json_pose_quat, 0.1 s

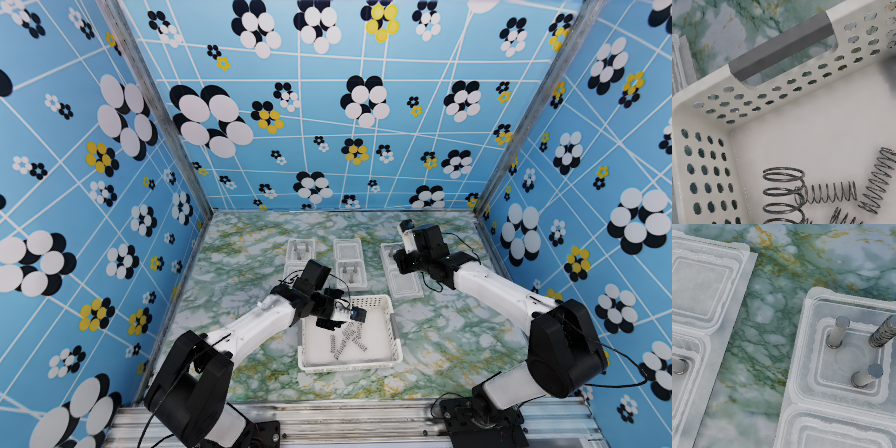R 405 -176 154, 65 19 -73, 22 -97 -6, 30. L 242 3 131, 1 -72 -69, -88 33 -35, 15. Camera -74 84 878, 66 -7 -75, -10 -99 1
{"right": {"position": [0.405, -0.176, 0.154], "rotation": [0.067, -0.926, -0.093, -0.359], "gripper": 0.030}, "left": {"position": [0.242, 0.003, 0.131], "rotation": [0.197, 0.468, -0.792, 0.339], "gripper": 0.015}}

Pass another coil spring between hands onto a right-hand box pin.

{"right": {"position": [0.389, -0.144, 0.167], "rotation": [0.138, -0.884, -0.199, -0.400], "gripper": 0.035}, "left": {"position": [0.274, -0.012, 0.150], "rotation": [0.266, 0.460, -0.722, 0.443], "gripper": 0.000}}
